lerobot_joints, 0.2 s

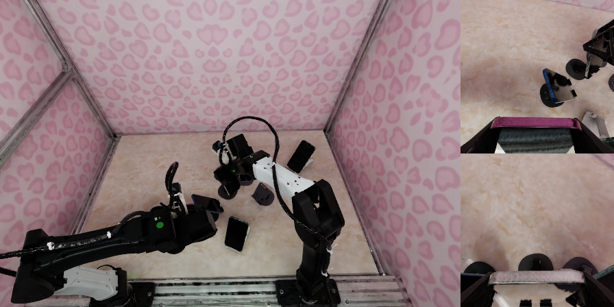R joints 30 105 82 -30 -10 -12, 406 -36 141, 43 45 -79, 72 -70 -1, 90. L joints -72 78 68 -65 -45 -76, 199 89 205, 72 7 -69, 16 -98 7, 72. Camera -120 -64 882, 64 1 -77, -1 -100 -2
{"right_j1.pos": 30.0, "right_j2.pos": 105.3, "right_j3.pos": 82.3, "right_j4.pos": -29.7, "right_j5.pos": -9.5, "right_j6.pos": -12.0, "right_grip.pos": 99, "left_j1.pos": -71.5, "left_j2.pos": 78.1, "left_j3.pos": 67.8, "left_j4.pos": -64.7, "left_j5.pos": -45.1, "left_j6.pos": -75.5, "left_grip.pos": 79}

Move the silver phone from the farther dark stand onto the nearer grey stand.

{"right_j1.pos": 30.0, "right_j2.pos": 105.3, "right_j3.pos": 82.3, "right_j4.pos": -29.7, "right_j5.pos": -9.5, "right_j6.pos": -12.0, "right_grip.pos": 92, "left_j1.pos": -71.5, "left_j2.pos": 78.1, "left_j3.pos": 67.8, "left_j4.pos": -64.7, "left_j5.pos": -45.1, "left_j6.pos": -75.5, "left_grip.pos": 68}
